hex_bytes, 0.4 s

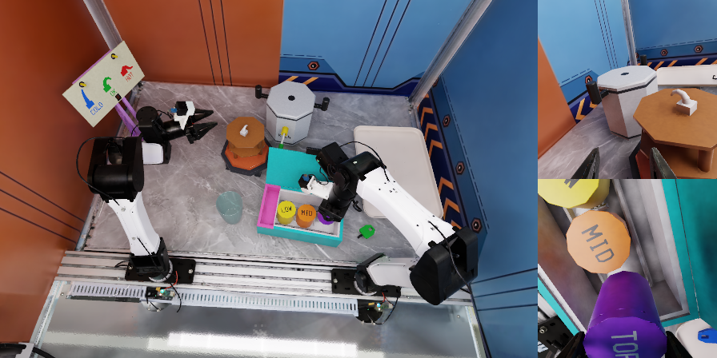R 198 782 313, -2 100 2, 51 -1 86, 58. L -170 727 595, 93 -2 36, 36 17 -92, 40. Camera 913, 2 89 46, 100 -2 0

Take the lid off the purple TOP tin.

7E27EC8C38067F3800692800800800800800800912
